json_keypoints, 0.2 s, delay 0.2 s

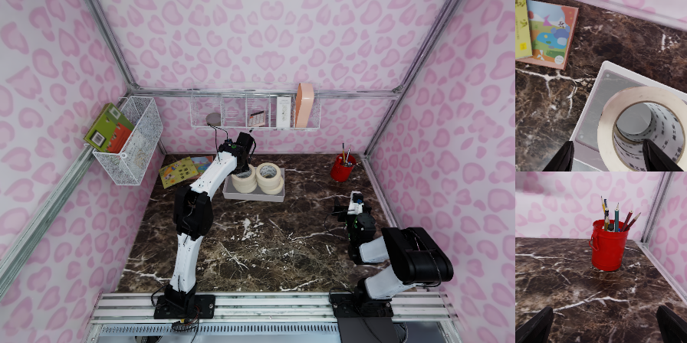R 360 -326 112, 98 -14 -16, -13 -99 7, 92. L 504 159 150, 47 20 -86, 35 -94 -2, 63. Camera -115 58 880, 64 -1 -77, -1 -100 0
{"right": {"points": [242.8, -309.9, 132.0, 367.2, -270.9, 108.5, 353.0, -381.9, 116.5]}, "left": {"points": [446.7, 135.4, 252.5, 517.9, 120.4, 148.5, 489.2, 197.9, 150.6]}}

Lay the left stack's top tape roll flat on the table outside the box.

{"left": {"points": [449.2, 138.0, 227.9, 520.3, 124.8, 124.7, 493.3, 197.4, 125.8]}}
